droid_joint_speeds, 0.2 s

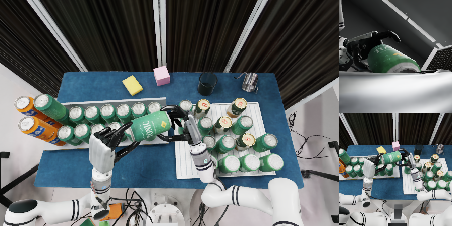R joints 40 -111 20 -83 -93 86 34, 377 12 342, -12 90 42, 80 -17 58, 69, tips -27 82 134, -36 138 143, -42 84 99, -60 84 95, -65 80 62. L joints -27 -106 -14 -89 113 105 24, 336 89 364, 47 -88 -2, 21 9 97, 90, tips 19 74 139, 30 152 143, 34 83 89, 46 79 72, 62 74 65. Camera 198 -12 861, 38 0 -93, 1 -100 0

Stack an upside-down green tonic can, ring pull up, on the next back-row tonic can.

[0.02, -0.04, 0.00, 0.00, 0.00, 0.00, -0.04, 0.79, 0.000, 0.000, 0.000, 0.000, 0.000, 0.000, 0.000, 0.000, 0.000, 0.000, 0.000, 0.000, 0.000, 0.000, 0.000, -0.07, -0.08, -0.05, 0.07, -0.04, -0.04, 0.01, 0.04, 0.000, 0.000, 0.000, 0.000, 0.000, 0.000, 0.000, 0.000, 0.000, 0.000, 0.000, 0.000, 0.000, 0.000, 0.000]
